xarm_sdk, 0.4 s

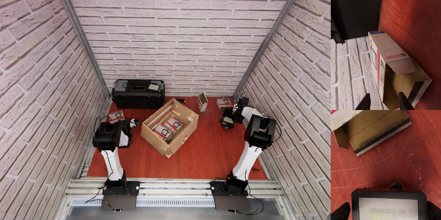R 478 -443 52, 42 -3 -91, -39 -91 -15, 93. L 420 396 48, 78 51 -36, -31 -18 -93, 36. Camera -128 71 893, 63 -1 -78, 0 -100 2
right.set_servo_cartesian([477.9, -443.0, 52.1, -170.8, -23.4, -26.8])
right.set_gripper_position(846)
left.set_servo_cartesian([419.5, 395.7, 47.9, -110.9, 0.8, -57.2])
left.set_gripper_position(326)

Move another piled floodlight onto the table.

right.set_servo_cartesian([478.5, -440.4, 39.9, -179.6, -23.7, -22.7])
right.set_gripper_position(850)
left.set_servo_cartesian([419.7, 395.7, 47.9, -110.8, 0.7, -57.2])
left.set_gripper_position(320)
